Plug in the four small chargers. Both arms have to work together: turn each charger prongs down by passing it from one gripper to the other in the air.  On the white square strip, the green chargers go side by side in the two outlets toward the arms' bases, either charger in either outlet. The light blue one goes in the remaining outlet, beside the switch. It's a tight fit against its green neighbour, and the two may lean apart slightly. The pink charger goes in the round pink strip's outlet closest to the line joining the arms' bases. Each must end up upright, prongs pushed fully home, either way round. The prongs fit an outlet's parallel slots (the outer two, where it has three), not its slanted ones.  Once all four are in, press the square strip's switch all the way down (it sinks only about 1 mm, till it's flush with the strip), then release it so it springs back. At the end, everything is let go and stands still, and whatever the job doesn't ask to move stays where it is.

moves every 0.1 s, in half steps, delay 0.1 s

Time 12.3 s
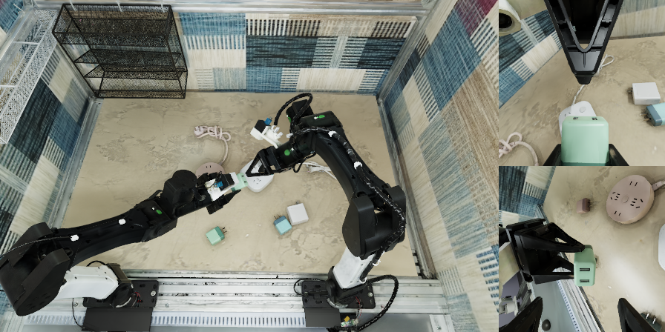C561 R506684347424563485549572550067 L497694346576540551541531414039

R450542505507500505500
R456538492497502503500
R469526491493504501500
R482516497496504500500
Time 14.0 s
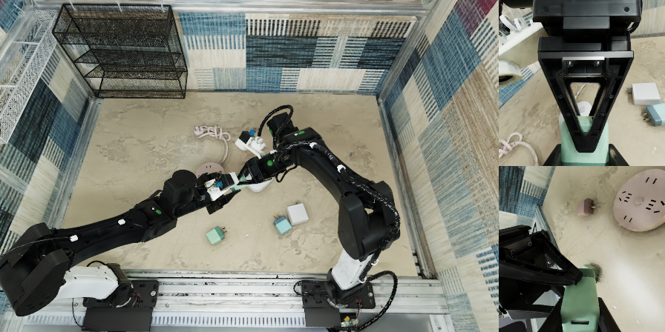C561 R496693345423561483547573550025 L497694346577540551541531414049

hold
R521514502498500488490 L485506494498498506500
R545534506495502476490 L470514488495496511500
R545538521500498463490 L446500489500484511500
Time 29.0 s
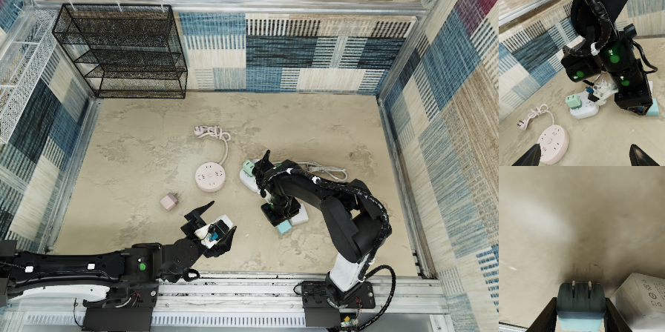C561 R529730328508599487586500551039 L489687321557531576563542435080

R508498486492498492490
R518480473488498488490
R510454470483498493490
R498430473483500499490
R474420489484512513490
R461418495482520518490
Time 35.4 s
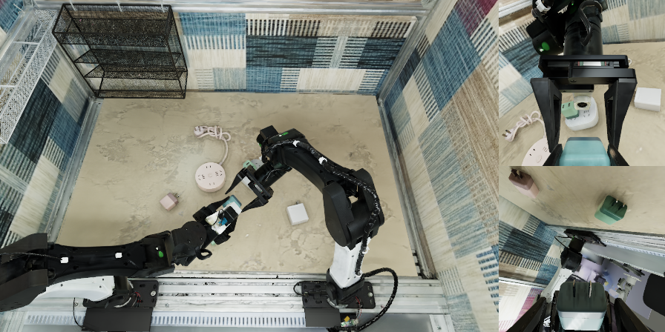C561 R493696331427552456566538436060 L495692330560529575564539434039

R539494527509498493500
R553488539524502490500 L493528486492506510490
R556488543538504487500 L487556473485514520490
R543494527533502488500 L485558472484514522490
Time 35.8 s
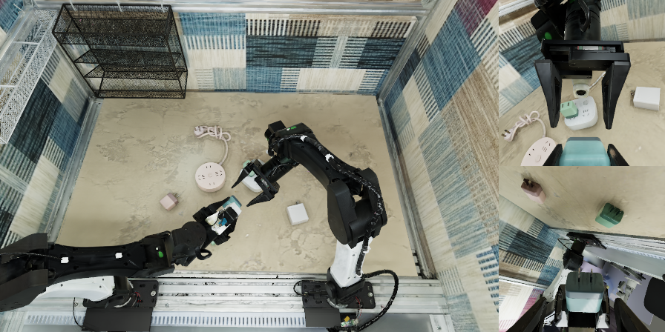C561 R498694335426555460565541436060 L495694330561531573562539432039

R540490512538504486500 L497542507475506518490
R541494506542508483500 L511518546469498513490
R537502505537510483500 L517502557470492509490
R537500515539514484500 L529492560466494508490
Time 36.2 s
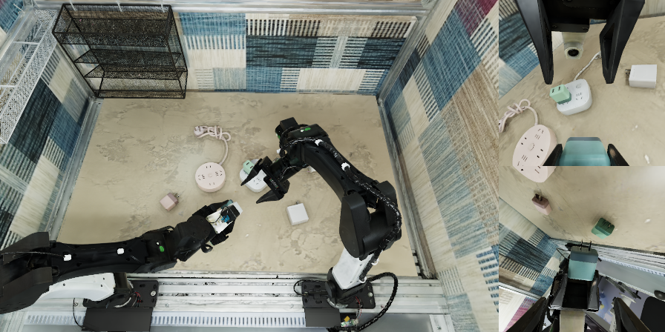C561 R504692336429564472566547441060 L494701333558544569558537428039

R536502523542518483500 L531500556463494511490
R531506524535516484500 L524506547466494510490
R529500525538518481500 L522508552463492511490
R528498531543520481500 L520512552458492513490
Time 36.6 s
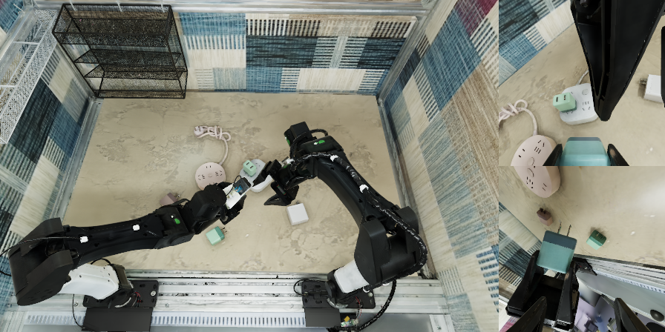C561 R510692335432572487565552445060 L499700344553554565560529426039

R523502527537518483500 L517506548462492513490
R521496533541520485500 L518504551460492512490
R515494537546522482500 L517508548457492515490
R510496532538518486500 L513510538462492514490
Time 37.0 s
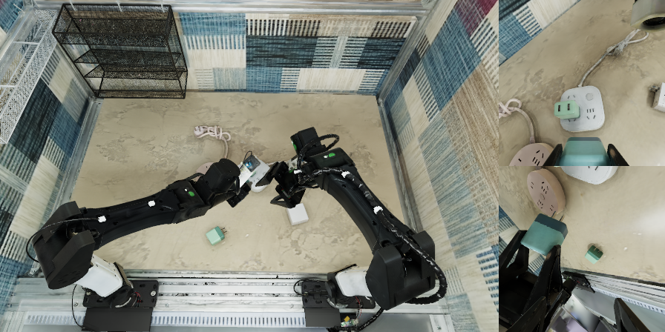C561 R514692336437577504565556448060 L504700354548566557562520424039

R506490537544522483507 L508512542458490517490
R506488544550526484506 L505516541450490521490
R503492540540522486500 L503512529458492517490
R502484542539522490500 L503506529467492512490
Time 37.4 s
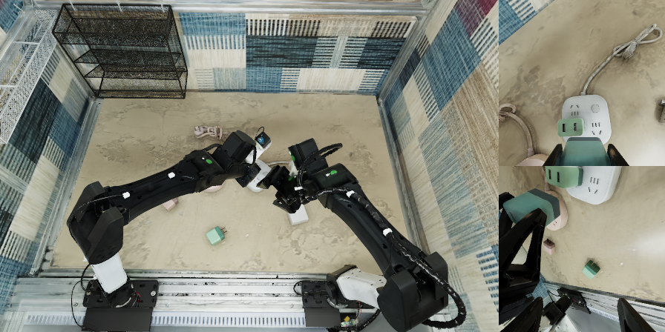C561 R515693336444580521566559453066 L509699366542577548565511425039

R498478551541522491500 L502504522469492511490
R495482543541522491500 L521490543474492506490
R497480540537520494500 L516490535479492504490
R493474543539522495500 L509498536484492502490
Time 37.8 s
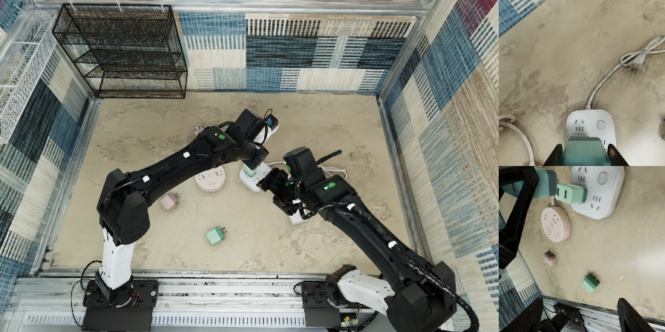C561 R515693337450580534567561457066 L514698375540582542567505426039

R490472546542522493500 L508504538487492499490
R483470545545524495500 L523500555494490493490
R489470543540522497500 L517502544495492496490
R477472540543522496500 L494526508491494501490
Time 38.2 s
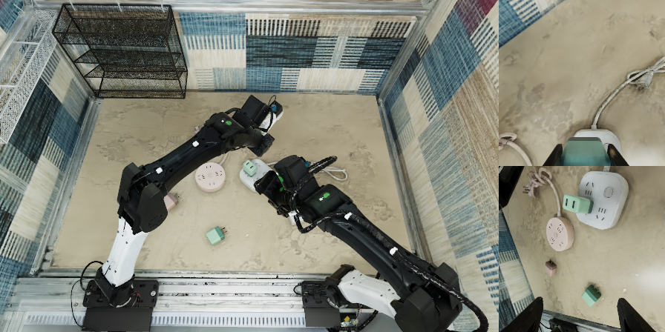C561 R513694338456577546568562462066 L518697385541581543570503428039

R466472536545522497500 L475544477486496507490
R467474532539518499500 L475538470486498507490
R473478534538520498500 L474520470490496504490
R476480538535522499500 L479492478496496498490
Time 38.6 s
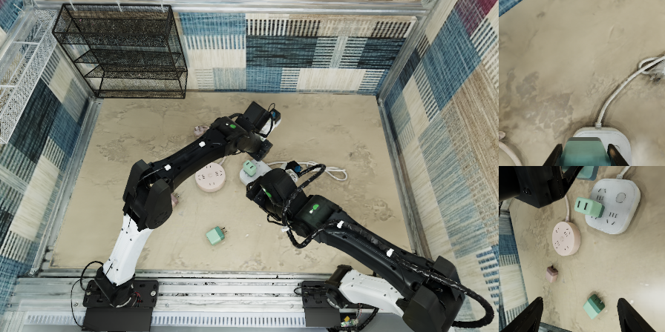C561 R509694338460572557570564469066 L516709384536585538570502429039

R473486534533520499500 L478492476496496498490
R473486530530516500500 L479484478498496499490
R483480532525516502500 L488468486
R483478530525516502500 L492458492502498494490
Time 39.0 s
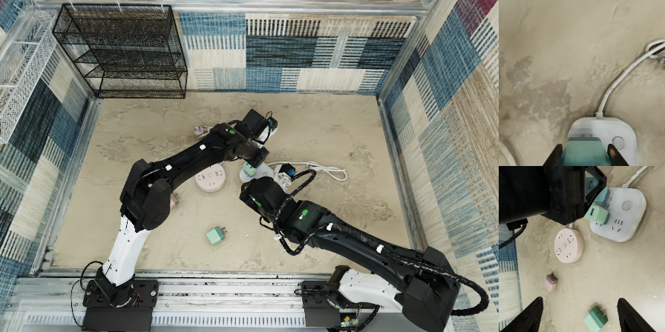C561 R505695339465568564572564472066 L513715380533588535570501429039

R481480529525514502500 L495452496502498494490
R479484526526514500500 L493454495502498494490
R479488524524514499500 L494456493502498494490
R479486524524514499500 L492456494502496494490
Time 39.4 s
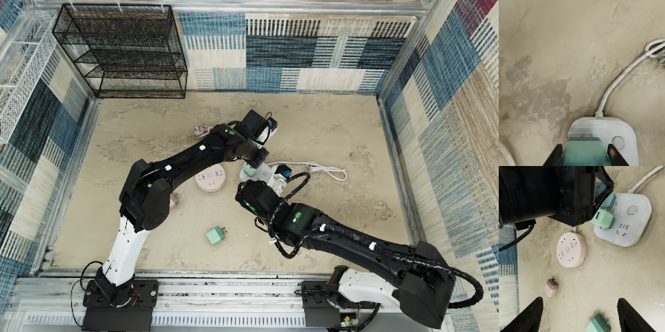C561 R503696340467565569573564475066 L513715380534587535570501429039

R479484524526514500500 L493460495
R486482522523514501500 L493476495
R491482522518512503500 L494498493
R495480522516512504500 L494514493494500504490
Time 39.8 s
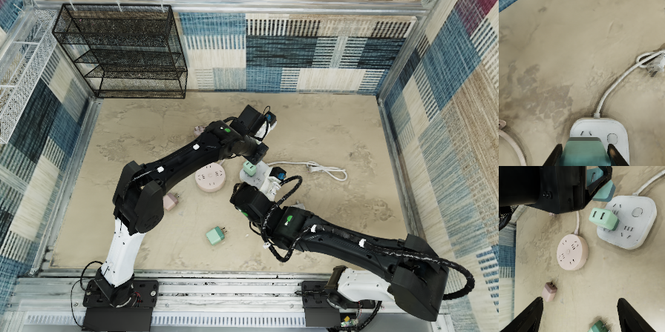C561 R501697340470562572575563477066 L513707380537585538571500430039

R496480520516510504500 L495516496496500505490
R496480520514510504500 L496512498
R495482517513510505500 L500510500
R496484516511508505500 L501508503
